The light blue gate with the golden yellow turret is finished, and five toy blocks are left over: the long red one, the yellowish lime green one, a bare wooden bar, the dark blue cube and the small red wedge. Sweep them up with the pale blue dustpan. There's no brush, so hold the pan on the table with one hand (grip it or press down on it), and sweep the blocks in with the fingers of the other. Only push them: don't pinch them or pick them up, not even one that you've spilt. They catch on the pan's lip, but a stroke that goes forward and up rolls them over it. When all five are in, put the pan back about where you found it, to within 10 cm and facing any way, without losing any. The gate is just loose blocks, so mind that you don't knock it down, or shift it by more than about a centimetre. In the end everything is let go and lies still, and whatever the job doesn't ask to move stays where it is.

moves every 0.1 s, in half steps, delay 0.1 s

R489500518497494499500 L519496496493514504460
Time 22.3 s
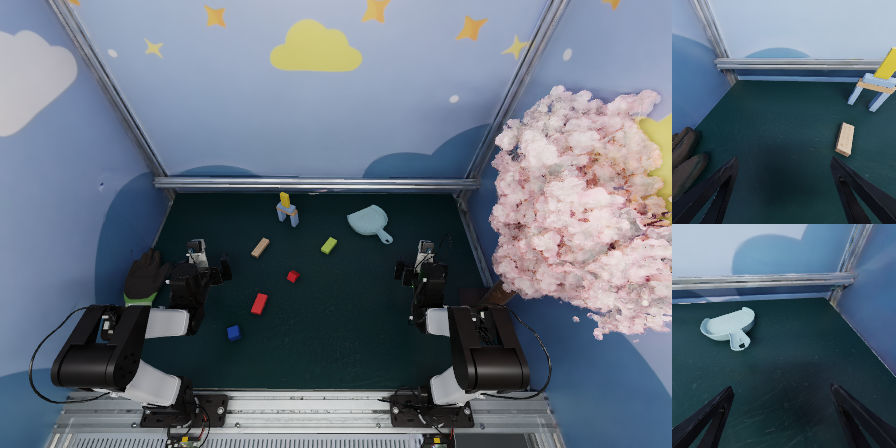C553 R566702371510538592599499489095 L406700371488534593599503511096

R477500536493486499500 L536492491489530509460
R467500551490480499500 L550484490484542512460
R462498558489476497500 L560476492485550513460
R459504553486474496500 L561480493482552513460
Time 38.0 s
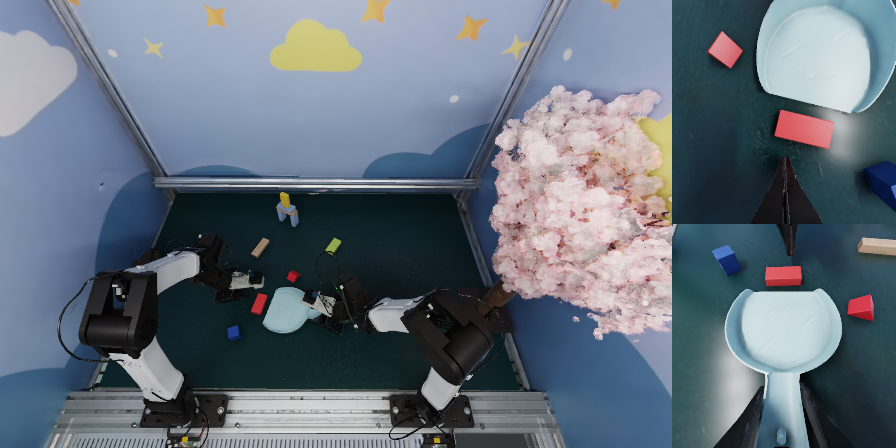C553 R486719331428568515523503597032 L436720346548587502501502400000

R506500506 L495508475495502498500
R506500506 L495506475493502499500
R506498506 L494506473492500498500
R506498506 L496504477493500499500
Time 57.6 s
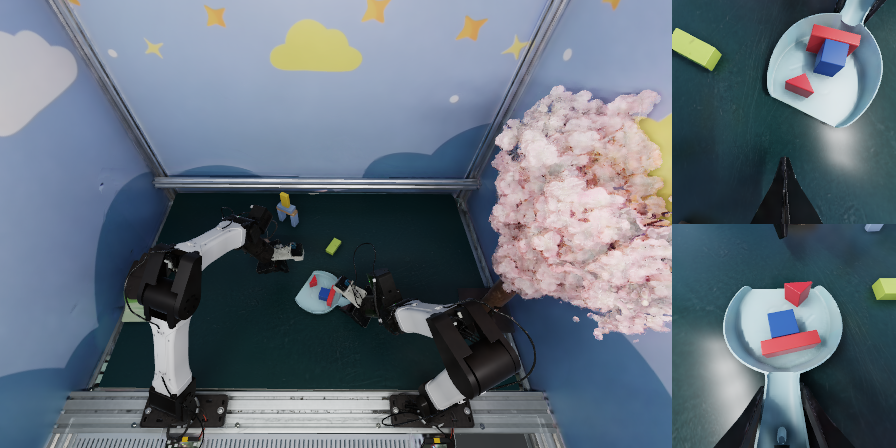C553 R511720340434568534549505587032 L463714366551586496497497400000

R531434579542494563490 L542470571506480490500
R538430591545494555490 L555480577504480491500
R544426595544492546490 L562488573501480490500
R547422593544490537490 L564490569500480491500
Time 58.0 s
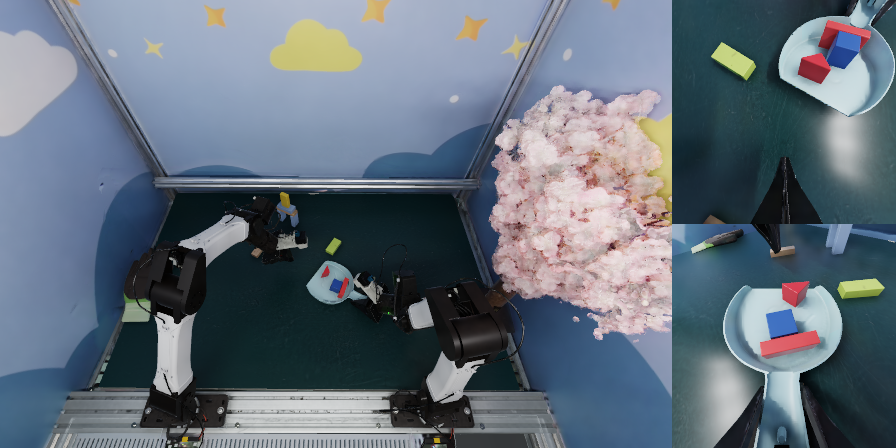C553 R519721348423550539551512585032 L470712376553585502505499400000

R529420580542490529490 L546486552501482493500
R531420576540486521490 L547484554501482493500
R538424575537484516490 L548486558502480495500
R552430585533484514490 L562488569503478494500
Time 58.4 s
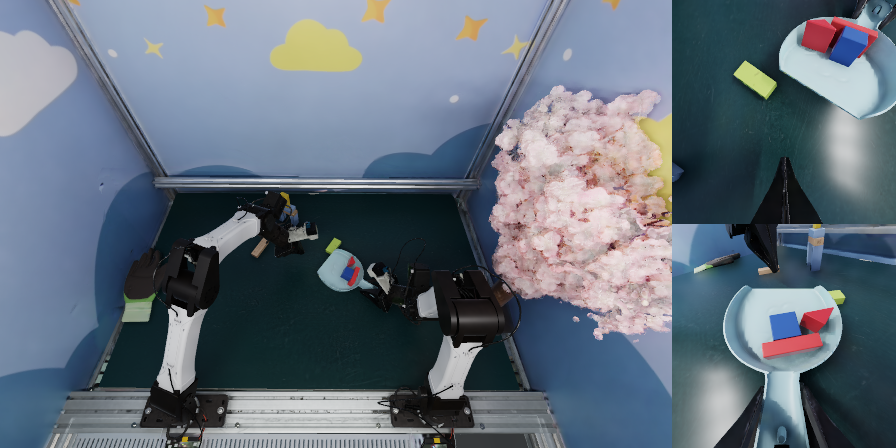C553 R525718357419542541549511586032 L477712384556583506511499401000

R547440568529490511490 L547492551500482496500
R546450557518488499490 L547494551501480497500
R547456554509486488490 L547492559501476497500
R543454556509486488490 L537492553502478499500
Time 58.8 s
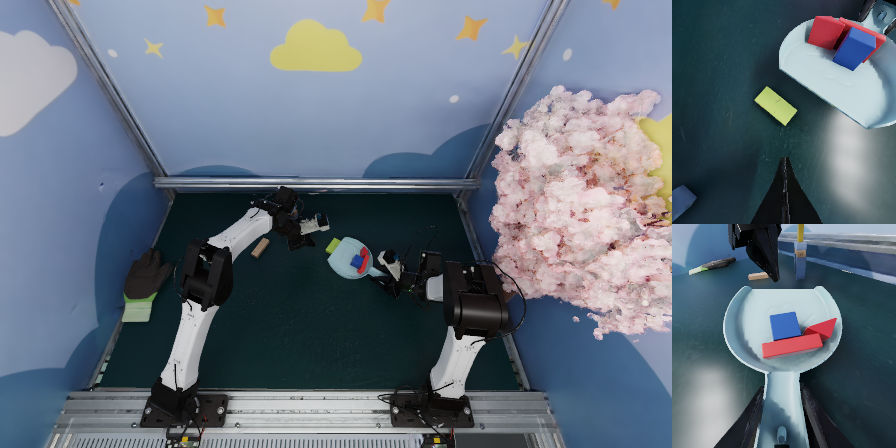C553 R533716366419544540548508588032 L487712391558581510518499402000

R543460547504490479490 L529494539499478498500
R535478526495494471490 L517496527497478499500
R532486524490494462490 L514498529499476498500
R533486530490496458490 L515502531502476499500
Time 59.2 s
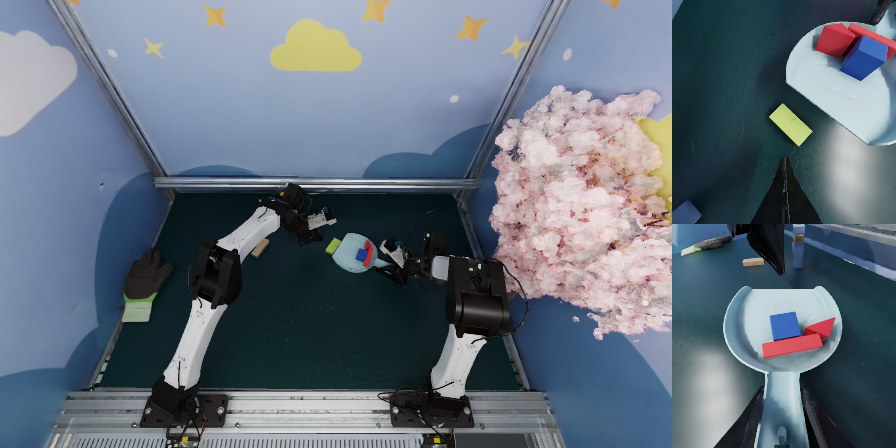C553 R539714371426558533545507589032 L491713395558581513526497403000

R525494527496496468490 L512514530505480497500
R517502522501498481490 L511524528506484499500
R514506522506500490490 L506532527506488499500
R512498530511502496490 L503528526506490499500
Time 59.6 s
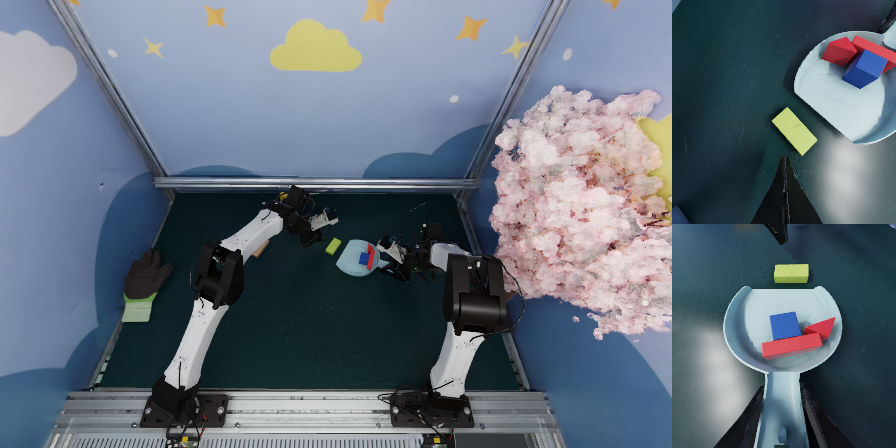C553 R541718370435572525543508590032 L492716396557581515531496405000

R510490538515502498490 L504524523508492498500
R510492538515502498490 L503518521506492499500
R509496536512504498490 L503516521506492499500
R510498534510504497490 L503514521507494501500
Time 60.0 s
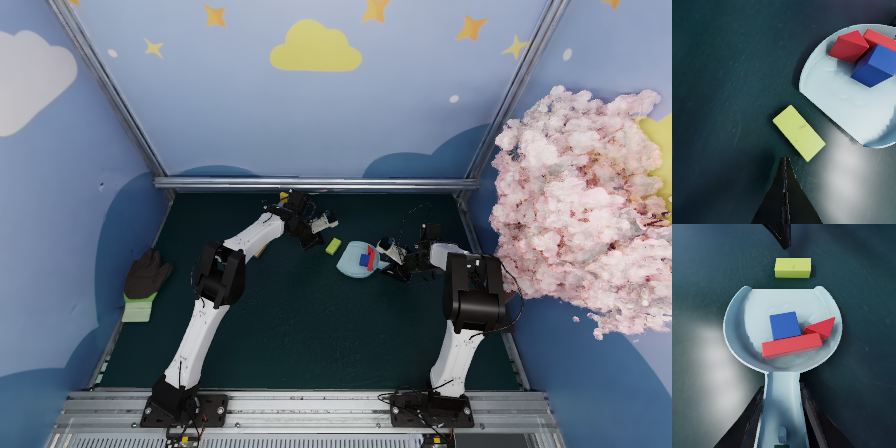C553 R541718371435572525542506591032 L493720396557580516532496405000

R511500533510506497490 L502516520507494501500
R510502531510506497490 L501518518507494501500
R511502528508506498490 L502516515505494502500
R510500526508506498490 L503508517504494500500
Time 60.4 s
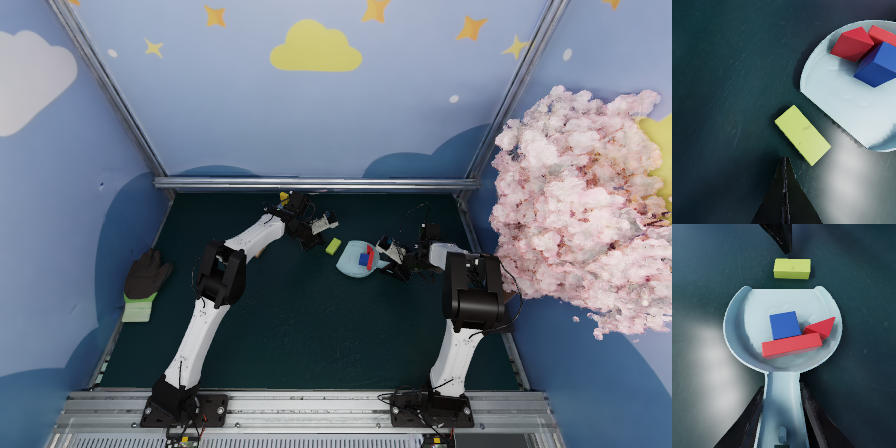C553 R541719372435571526541505591032 L493722396557580517533496406000

R512500525506506499490 L503502517506494499500
R512498525505506497490 L503500517506494499500
R512498525505506497490 L503498517506494499500
R512498525505506497490 L503496517506494499500
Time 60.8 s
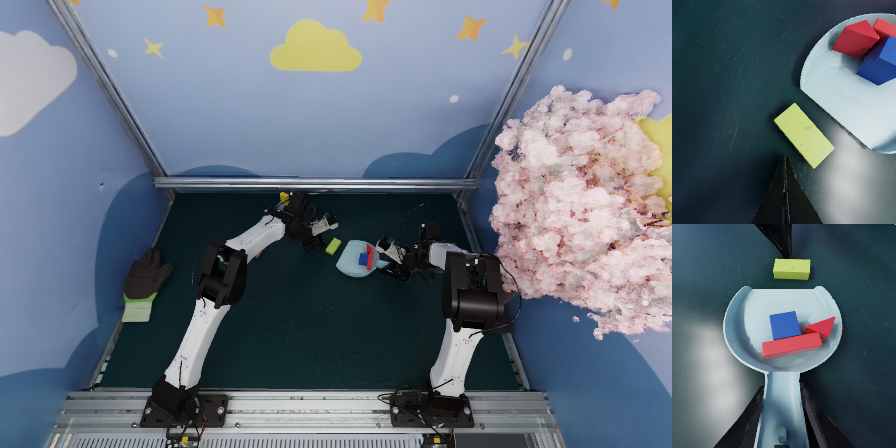C553 R541719373435571526541504591032 L493723397557580517533496406000

R512498521505506497490 L502496515504496500500
R512498516503506498490 L501498511
R510498513503506498490 L499498507
R509498511 L501496506
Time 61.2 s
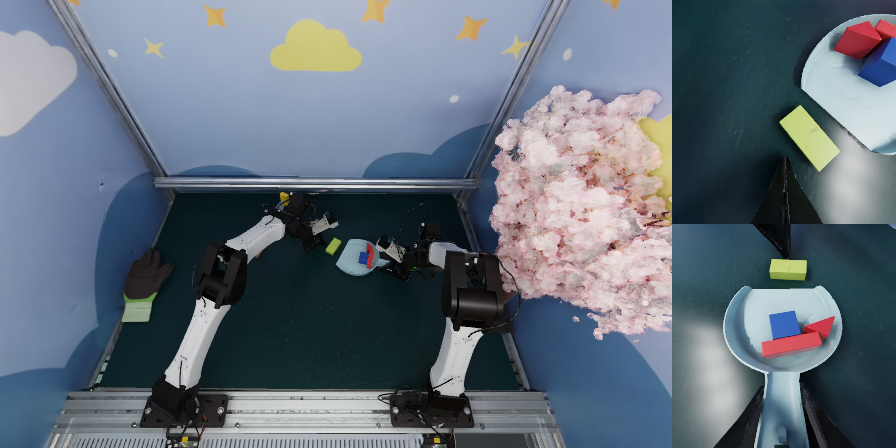C553 R541719374435571527542503591032 L493723398557580519535497406000

R505498509 L501492506
R503498505 L502492503
hold
hold
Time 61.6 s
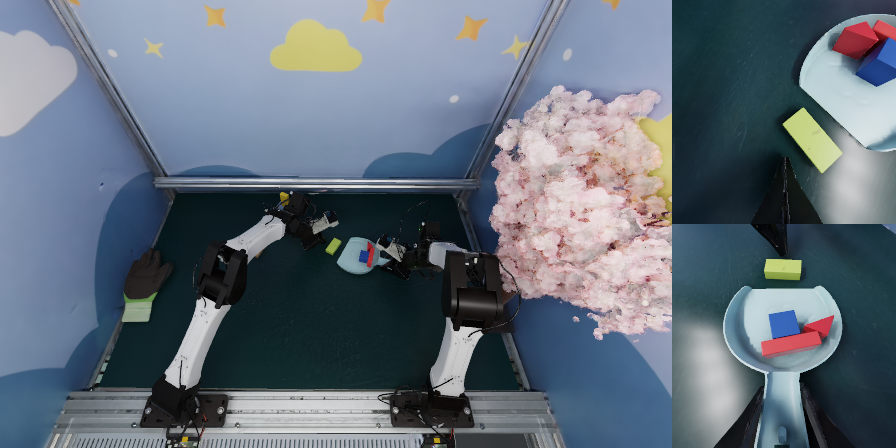C553 R541719375436572529543502590032 L493722399557580520535499406000

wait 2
R500502500 L509504492
R500504500 L521506484
R500504500 L528506480
R500504500 L529506479
R499504498 L523506480
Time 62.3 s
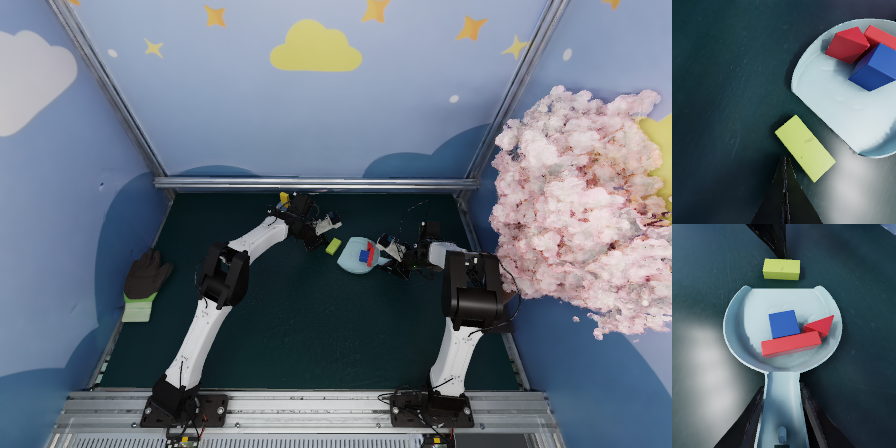C553 R541719375437572529543502590032 L497722397557580520534499406000

R501504497 L520504482
R501504497 L518502483
R501504497 L521498481
R500504496 L518496483
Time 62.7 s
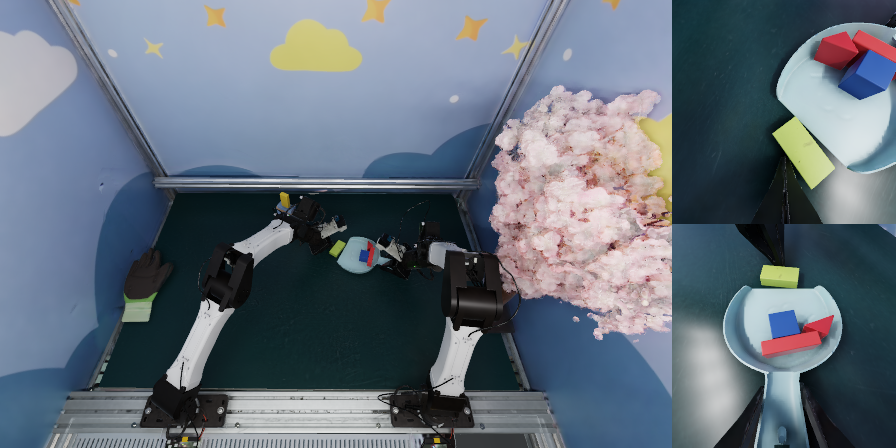C553 R542719376437571530543501590032 L501723395557579520534499406000

R500502496 L514494483
R500502496 L512484480
R500502496 L515474478
L520466475
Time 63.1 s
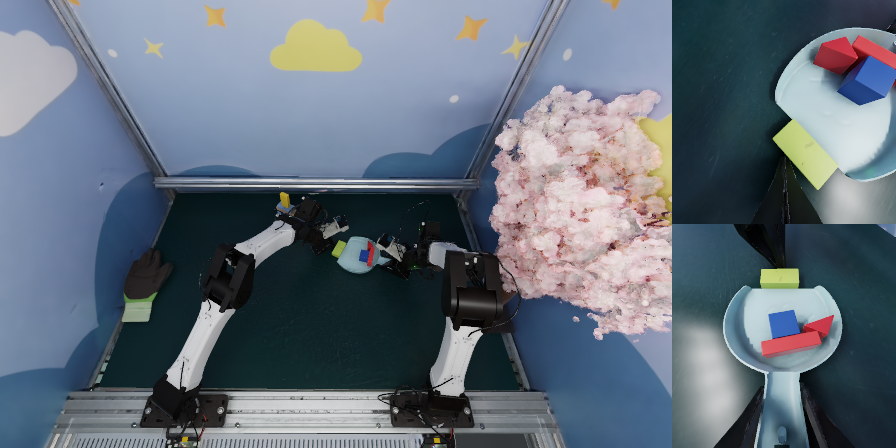C553 R542719376437571530543501590032 L501723395557580521536499407000

L528456473
L537452468
L544446464
R496502497 L551458460500506496500
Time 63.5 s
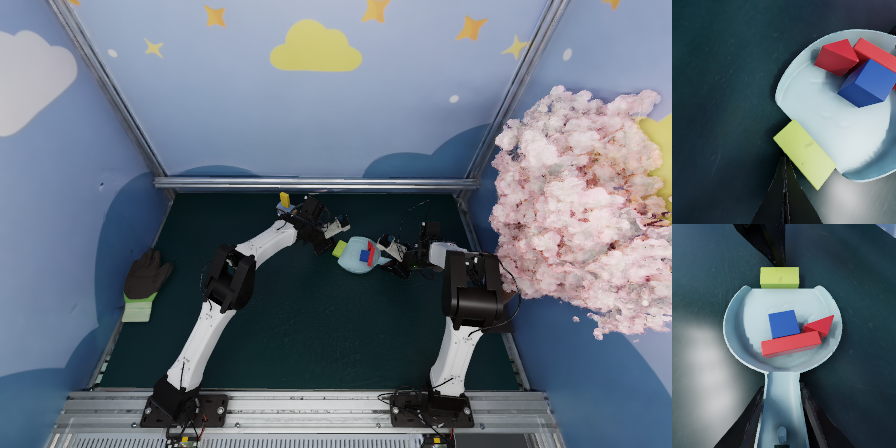C553 R542719376437571530543501590032 L502722395554581523538501408000

R495502496 L557470454499508494500
R496502497 L560472452499508494500
R496502497 L564472450498510492500
R495502498 L561456450495512491500
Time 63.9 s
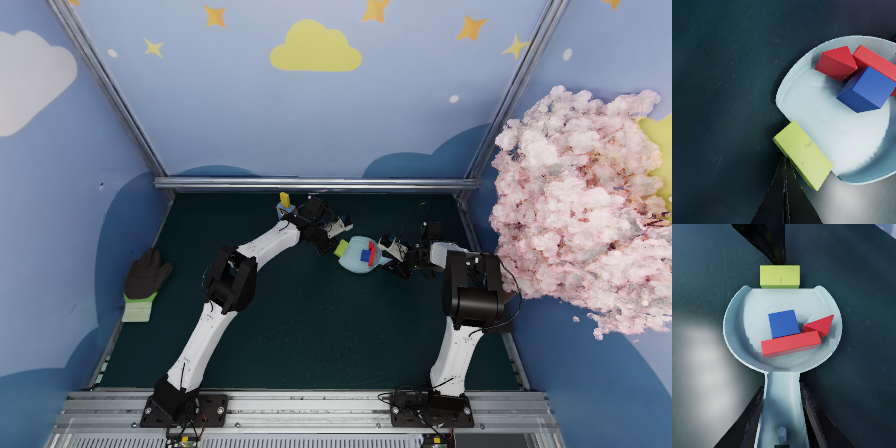C553 R543719376437571530544501590032 L504721395551582526541503409000

R494502497 L560438448494514490500
R494498497 L531438462494518490500
R494496497 L493450479492518493500
R496494497 L448464502492516498500
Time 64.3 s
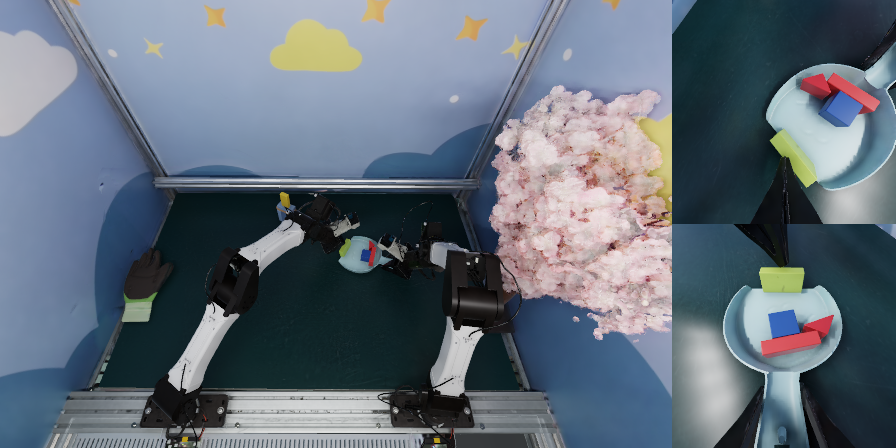C553 R543719376437571530544501590032 L510716391555581522536501407000

R496494497 L444466515496510500500
R485482497504498507490 L427476521497508499500
R471470498508498514490 L424490511495510503500
R465462499510498517490 L425496501493512504500
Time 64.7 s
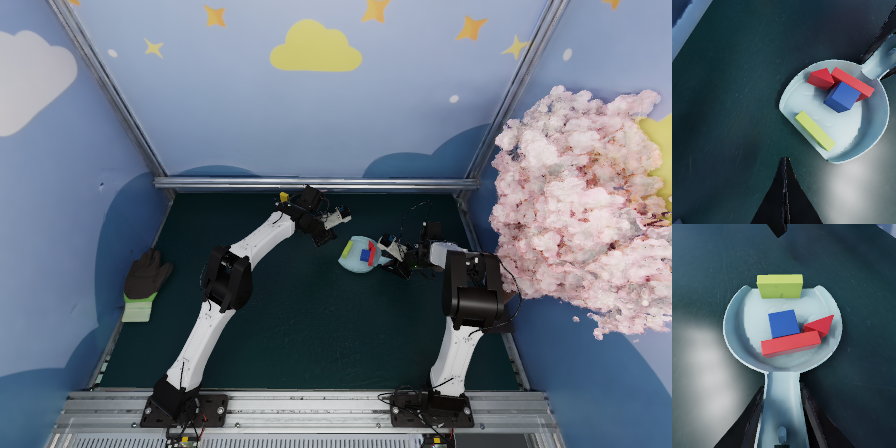C553 R542719376436571531545502589032 L500712397555581522535501406000

R450454501516496528490 L424492495494512501500
R437444503523494540490 L423488493496512500500
R420440508529492548490 L415484488497512499500
R409436514534492552490 L413466487501512497500
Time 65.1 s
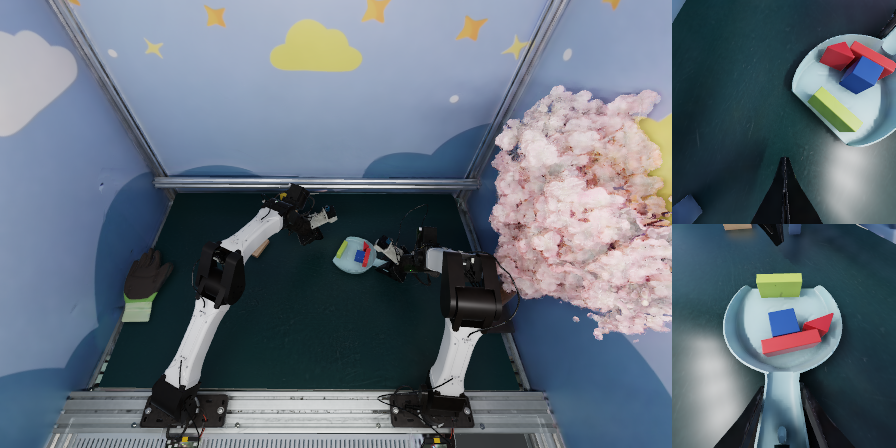C553 R535720373429563532546506589032 L487717398553584516533498406000

R420434522534492545490 L432450490504512495500
R420430529535490542490 L434444493506512494500
R419428536538490538490 L431450491506512494500
R409426535540490539490 L419460483503512496500
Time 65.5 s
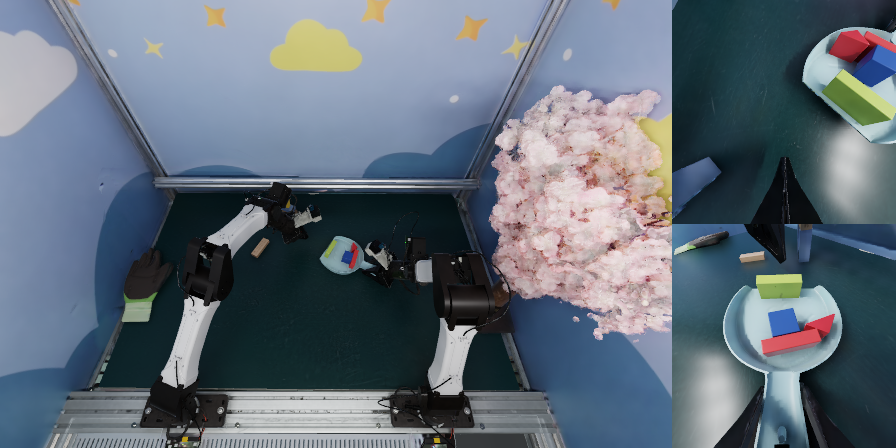C553 R524721373422551535546510588032 L475715399553583516531499405000

R427424530538488531490 L436464483500510496500
R427424530535488526490 L434462484503510496500
R425422530534490520490 L432462481503512496500
R413426528532488516490 L421462478500512496500
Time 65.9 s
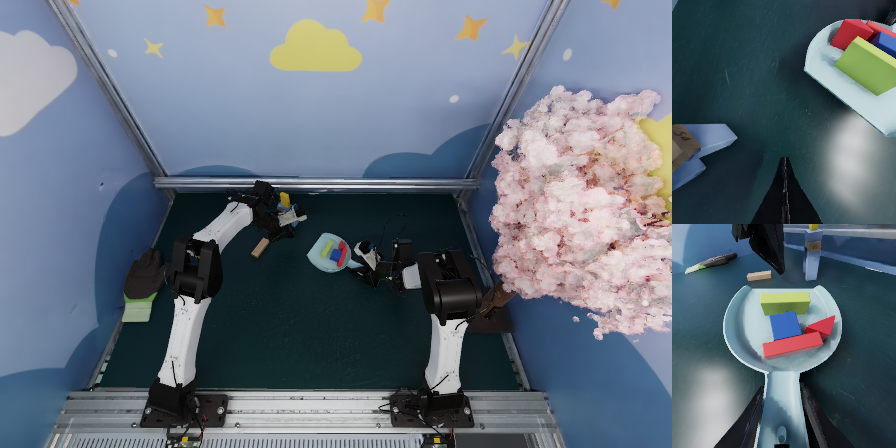C553 R513720374417543536544511589032 L463716399552584515529499404000

R431430528530490513490 L441460480502510495500
R432430534531492510490 L434462480500510496500
R429428542533494509490 L432464476500512496500
R415428545533494509490 L422464475500512496500
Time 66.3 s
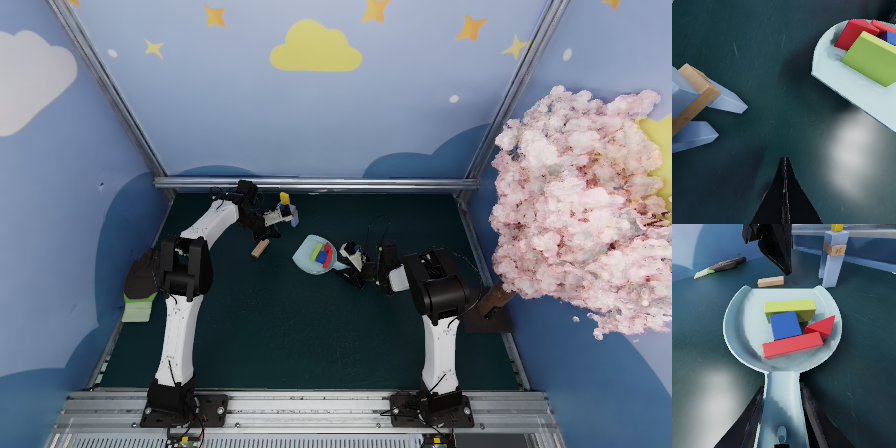C553 R502721373416543533542512590032 L451716399551585513527498404000

R427428537531492510490 L443462477502510495500
R427430534525492500490 L438462480502510495500
R427432537520492486490 L437462478502512495500
R436432541520494486490 L448462477502512495500
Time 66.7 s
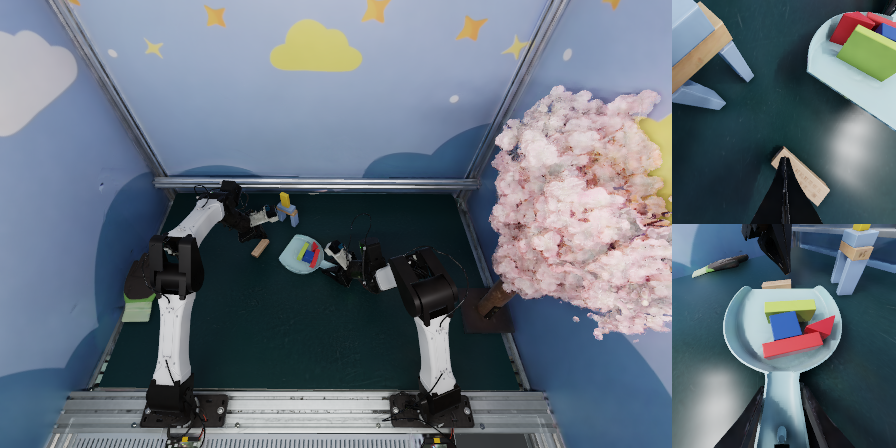C553 R491720374417547531540511591032 L440716399551585512525499403000

R443436530515492478490 L457462481502512495500
R459446521509490472490 L463468479500510496500
R467448523505490465490 L472476479500512496500
R467446523503490461490 L476490477495512496500
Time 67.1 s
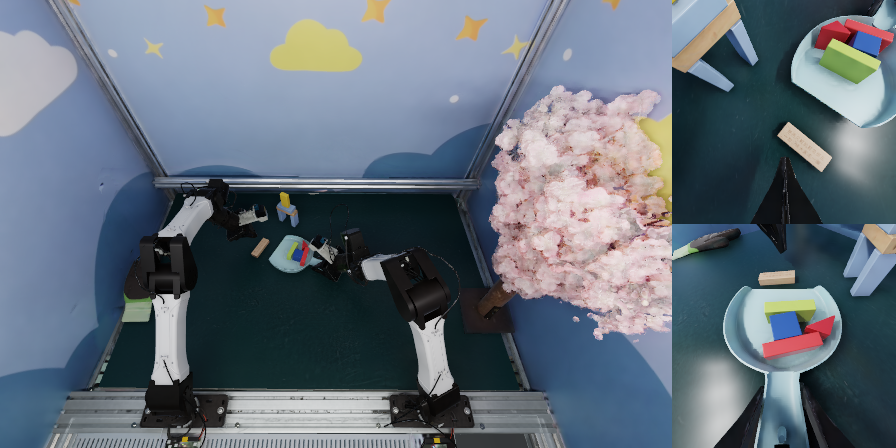C553 R483720376426562527540508591032 L432713399551585512522501402000

R477464515505490472490 L482508476495510496500
R487482510506490483490 L488522479495506496500
R495496507507492492490 L494534478493504495500
R492490514511492499490 L497536479493504495500
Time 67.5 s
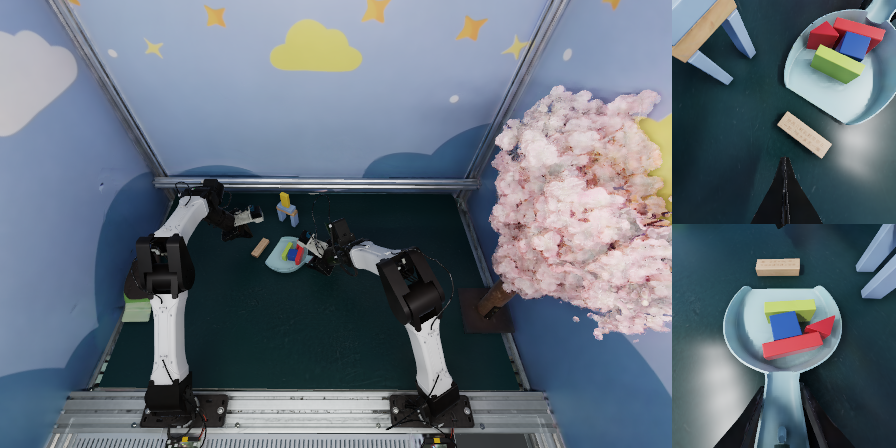C553 R481718377435572523538504592032 L430715397550586510519501402000

R492494511508494498490 L498530485494504494500
R491496509506494499490 L497526486494502494500
R492500507504494500490 L497526483494502494500
R493504504503494498490 L496528481494502494500
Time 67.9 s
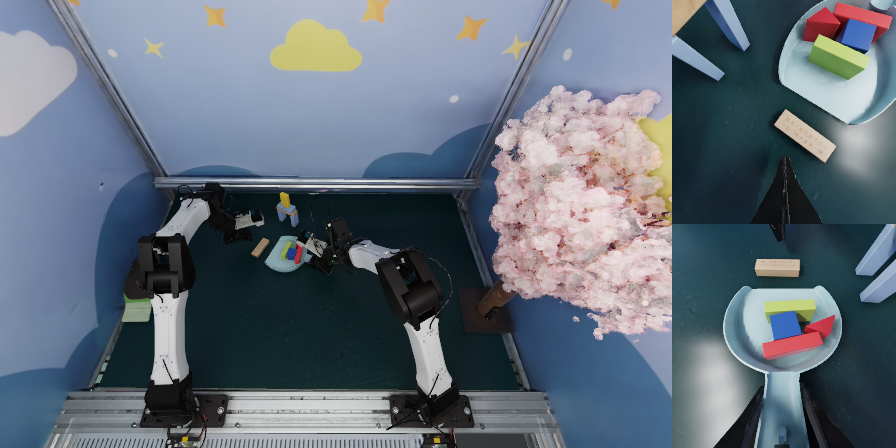C553 R480718378435572524537503593032 L429718397550586510518501402000

R495506503503494498490 L498528480494502494500
R496508500 L497522483494502494500
R497506499 L498516485494502494500
R499506498 L498512485494500494500
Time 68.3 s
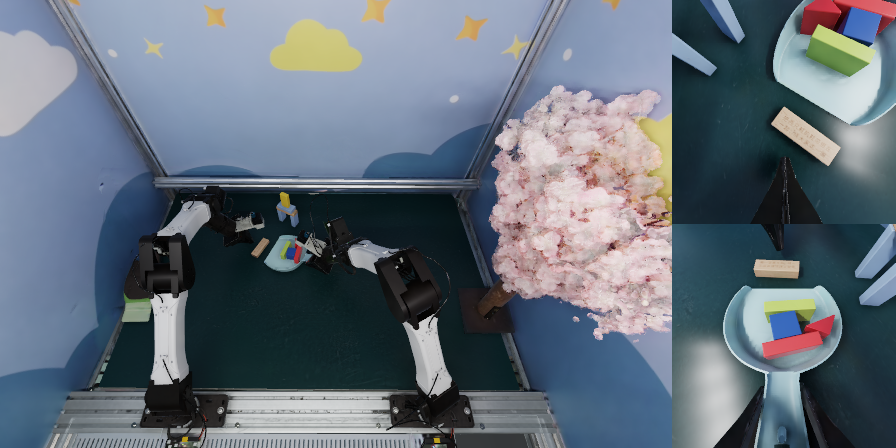C553 R480719378435572525536501593032 L429721397550586510518501402000

R499506498 L500510484493500495500
R498506497 L499508482493500495500
R498504497 L501508481493500495500
R500504496 L499508482493500495500
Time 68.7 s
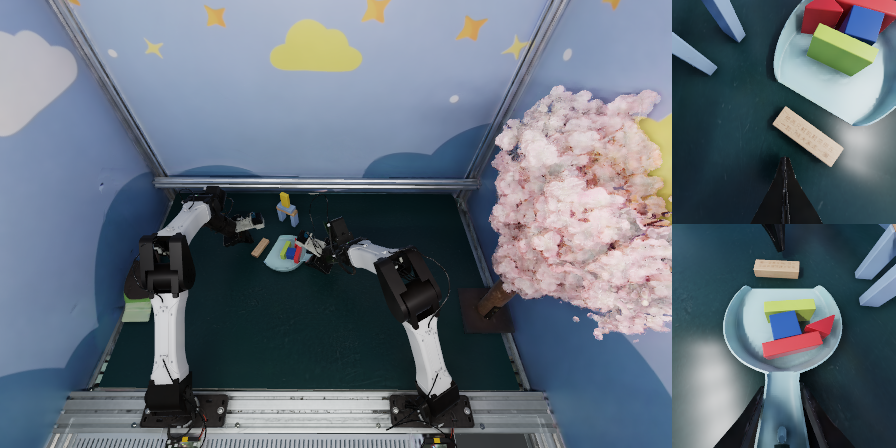C553 R479719379434571525536501593032 L429721397550586510518501402000

R500504496 L500506484493500495500
R500502496 L500500488495500496500
R500502496 L502500492
R500502496 L503500494
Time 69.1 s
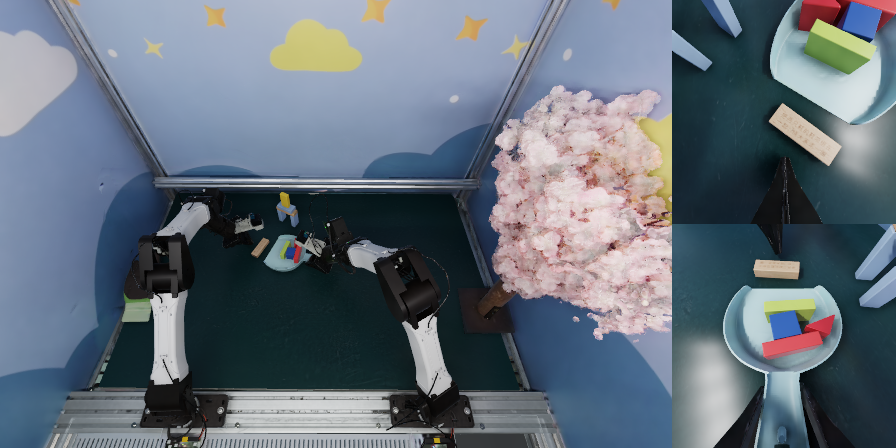C553 R479719379434571525536501593032 L429722396552585509519499402000

R500504496 L503498496
R501504497 L502496499
R501502497
R501502497
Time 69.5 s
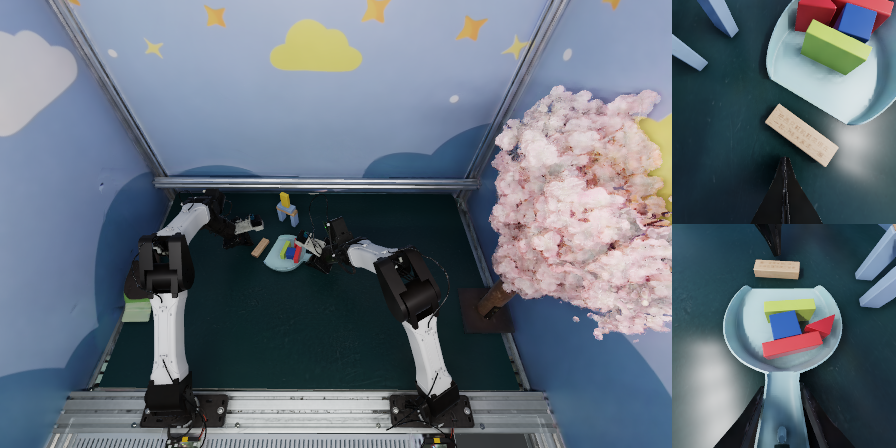C553 R479719379435572524536501593032 L429722395552585508518498402000

R501504497
R501504497
R501504497
R501504497 L501496502
R498502492 L511500499
R494502485499502498490 L519502494
R494500485 L526502490
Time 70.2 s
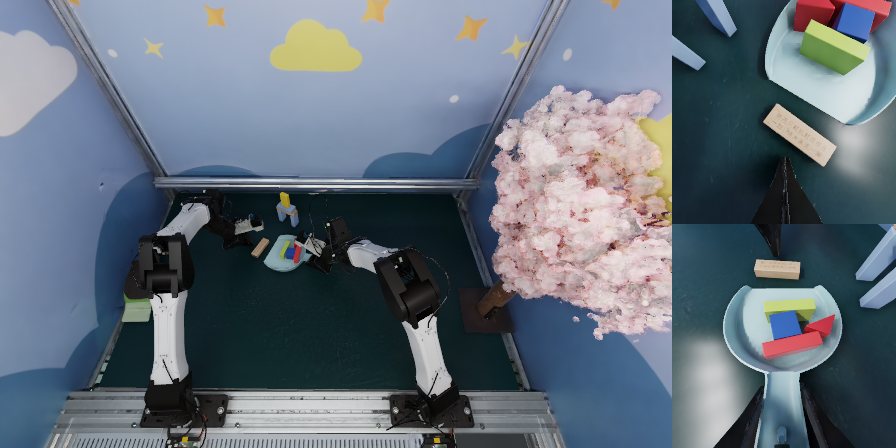C553 R479719379434571524535500594032 L429723395552585508518498402000

R495500487 L533498489
R501500490 L537494488
R505500493 L538492486
R505500493 L536492487
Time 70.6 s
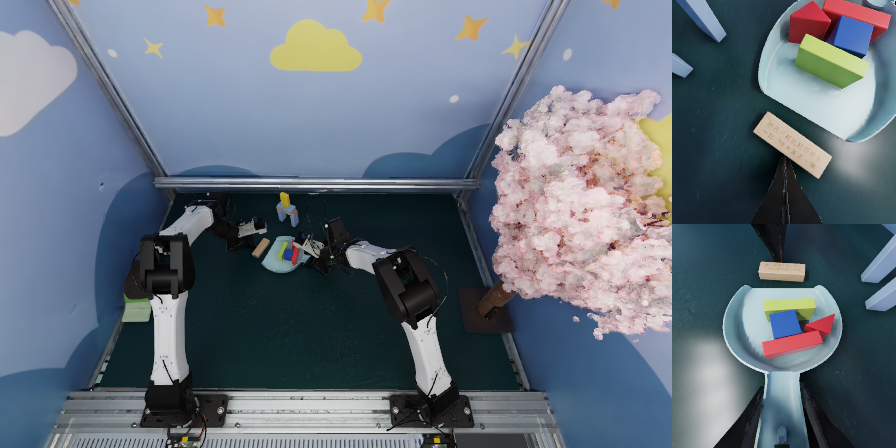C553 R478719378434571524534500594032 L434724393553584507517498402000

R505500493 L534494488
R505498493 L527490492
R504498495 L519488494
R503498496 L518482495
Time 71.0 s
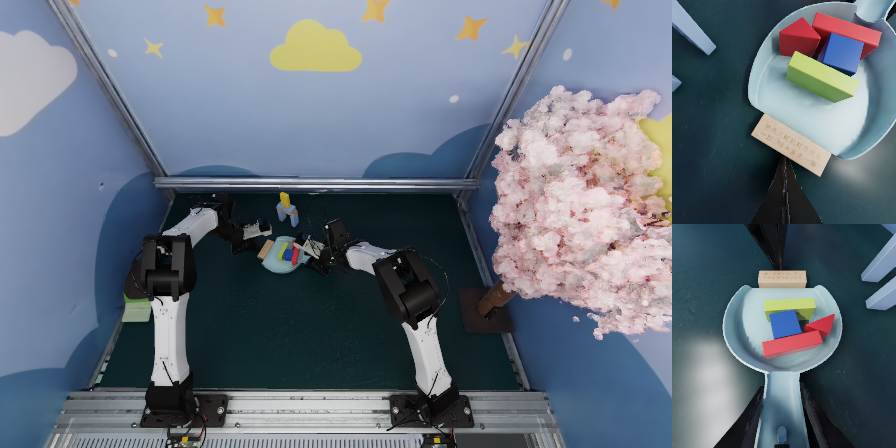C553 R478719377434571524535500594032 L437724391553584508518498402000

R503498498 L519476494
L525468491
L531460490
L538456486
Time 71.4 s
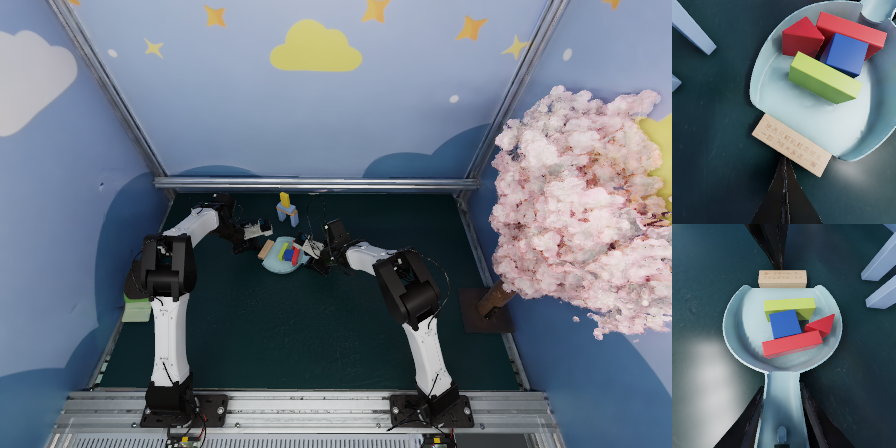C553 R478719377435572524535500593032 L437723391552585508519498402000

L543456483
L547472478
L548490475
L542498476
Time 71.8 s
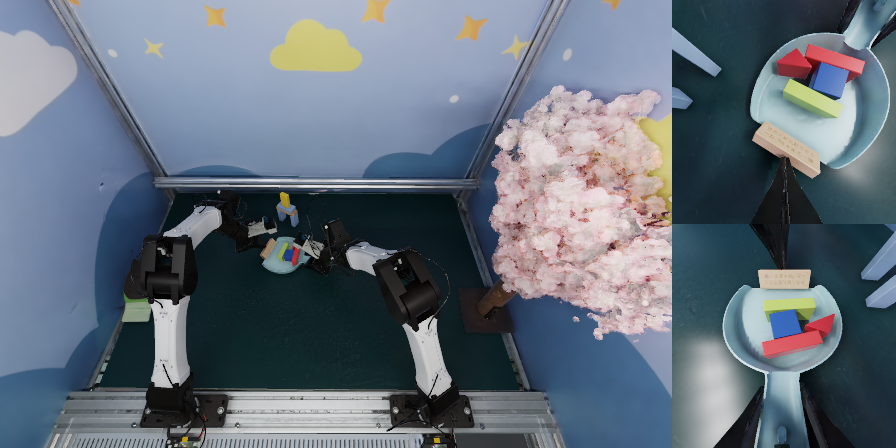C553 R478719377435572524536500593032 L442718390552585510518500402000

L540502477
L537482479
L530462481
L488458475
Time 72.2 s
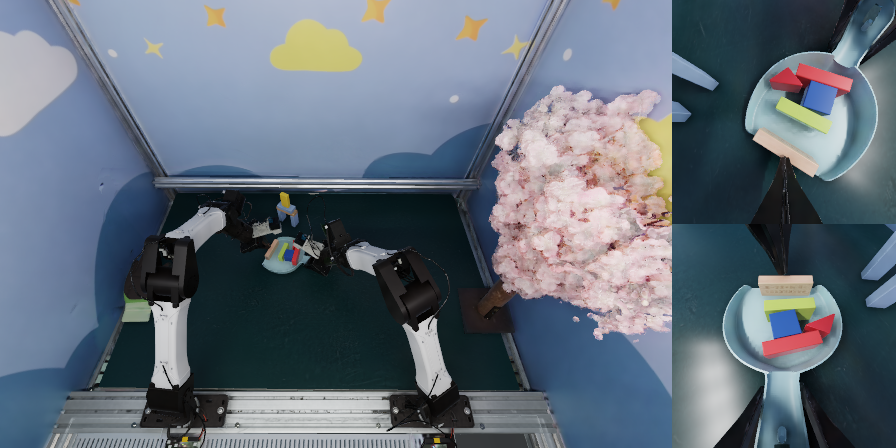C553 R478719377435572524536500593032 L447717388552585508517499401000

R500498500 L448454477
R500496500 L420450476
R519482501502502508490 L411446472506498499500
R536466503504506516490 L416444469506502499500
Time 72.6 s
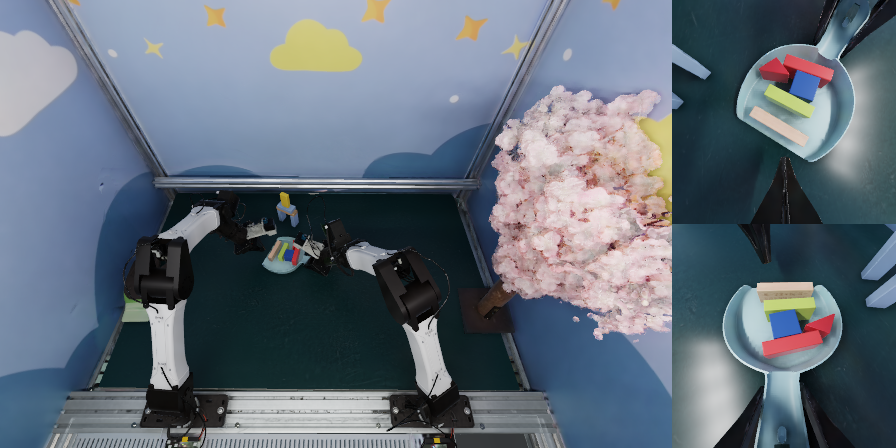C553 R478719376435572524536500593032 L437713385552585507520496402000

R539462503505506518490 L443452472506504499500
R551454513512508530490 L462454473504506500500
R558446525519510542490 L475456475504506500500
R571440533525512548490 L482458480
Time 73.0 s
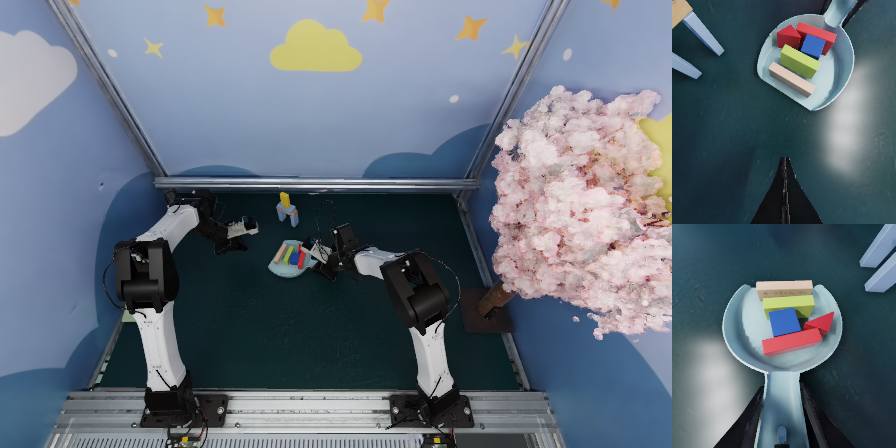C553 R487720372432569526538503592032 L428709382552585508519497402000

R576434542529512552490 L487456485
R563432547530508550490 L485458490
R561428551532506544490 L490458494
R564424556534506540490 L495460498506500499500
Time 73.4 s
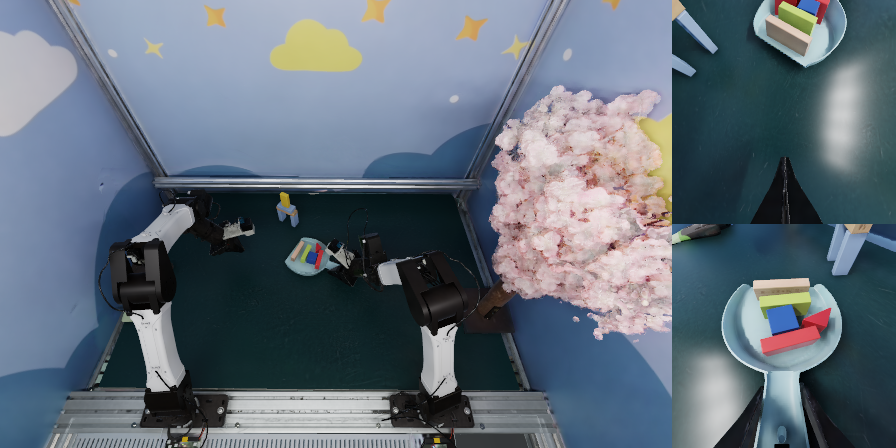C553 R501721372425557533545508589032 L427708379552585506518495402000

R569422558537504537490 L498460501507500501500
R571420566538504531490 L497462504509500500500
R568420572538502527490 L497466504509500500500
R564418574540500521490 L497466504509500500500
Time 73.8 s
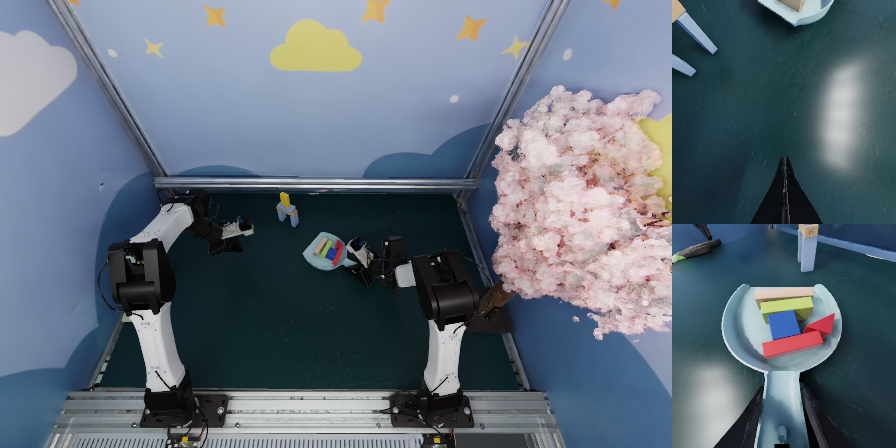C553 R515721376424552540553512584032 L427707379553585505517495402000

R561418580540498519490 L497466504509500500500
R563418588541498516490 L497470504507500501500
R565418594540496514490 L500480504
R563418595538496506490 L501494502
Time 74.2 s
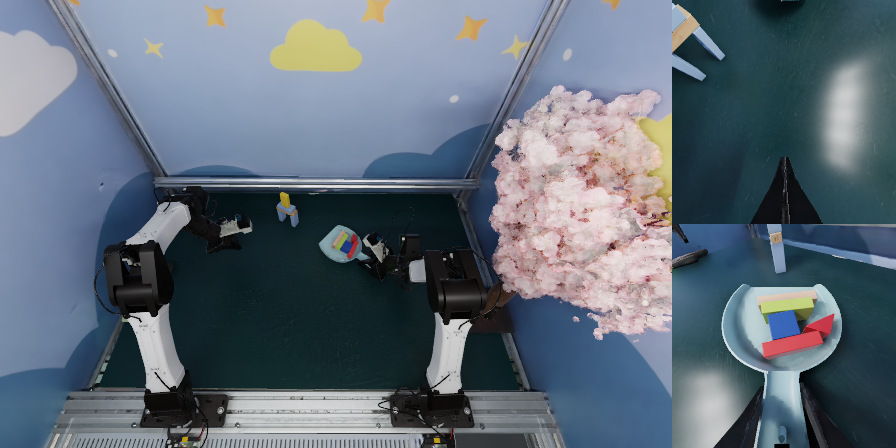C553 R527721383426550545558514580032 L426702380552585509517499402000

R562418598535496501490 L500504500
R558420596530496497490 L501506497
R555424593523496487490 L501506497
R552432588516498480490 L500506500
